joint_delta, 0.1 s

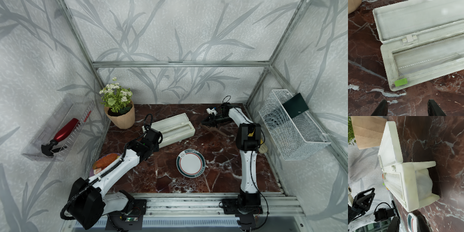R joints 0 143 122 -69 -67 -2, 481 -148 100, 0 92 -39, 2 -39 -92, 19. L joints -31 73 53 -37 -23 -31, 301 192 145, 62 6 -78, 11 -99 0, 43. Camera -108 53 898, 63 0 -77, -1 -100 0

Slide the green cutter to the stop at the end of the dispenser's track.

R502512515466476487499 L498500513485485497499
